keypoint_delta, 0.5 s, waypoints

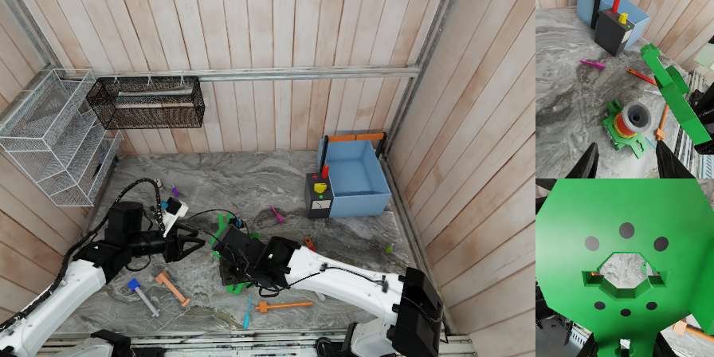R -114 717 289, -46 84 29, 87 37 31, 40. L -209 699 368, 83 46 33, 52 -39 -76, 51. Camera 903, -2 78 63, 100 3 0

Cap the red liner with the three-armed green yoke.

R468516517601550495535513451 L472528519484525414537489455
